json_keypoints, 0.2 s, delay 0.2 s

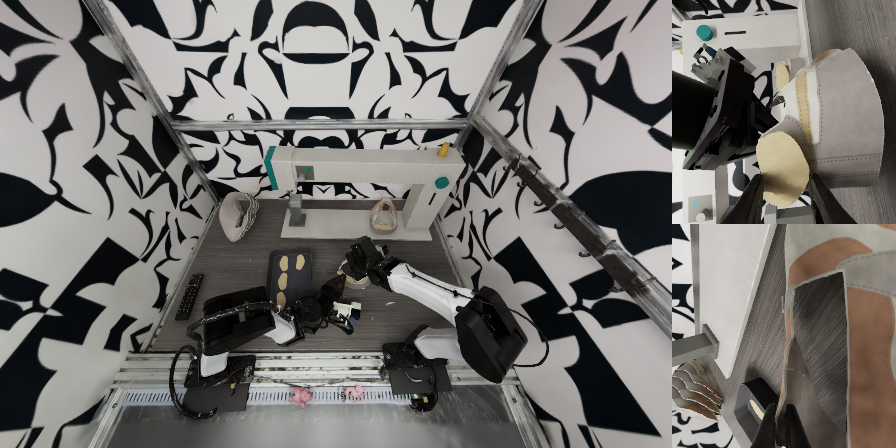R 311 -132 106, 61 24 -75, -68 -33 -66, 5. L 231 -89 104, 78 -62 -7, -2 9 -100, 32. Camera -71 -41 802, 62 -5 -78, -7 -100 1
{"right": {"points": [237.8, -160.7, 196.8, 319.7, -127.6, 114.6, 302.7, -135.9, 98.2]}, "left": {"points": [137.2, -14.8, 111.7, 230.6, -87.0, 77.8, 231.4, -91.6, 129.4]}}

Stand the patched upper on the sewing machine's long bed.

{"right": {"points": [227.0, -151.9, 193.2, 296.9, -108.4, 105.3, 282.9, -115.6, 92.9]}, "left": {"points": [150.8, -9.6, 104.2, 248.8, -73.7, 70.8, 251.0, -78.4, 111.4]}}
